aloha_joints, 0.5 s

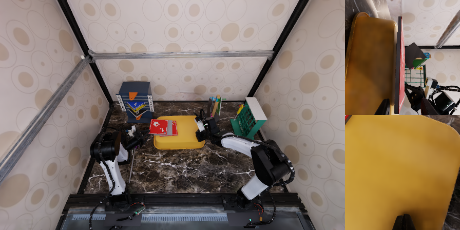R joints 27 95 53 -5 1 0, 385 -112 84, 61 30 -74, 44 -90 0, 0. L joints 8 116 26 85 57 -84, 378 213 92, 65 -76 -6, 2 -6 100, 37. Camera -123 54 879, 64 0 -77, -1 -100 -1
[0.132, 2.027, 0.458, 1.478, 0.988, -1.467, 0.39, 0.470, 1.659, 0.932, -0.094, 0.010, -0.006, 0.00]

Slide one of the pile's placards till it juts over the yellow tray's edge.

[0.084, 2.067, 0.500, 1.466, 0.933, -1.482, 0.27, 0.471, 1.665, 0.926, -0.113, 0.008, -0.002, 0.00]
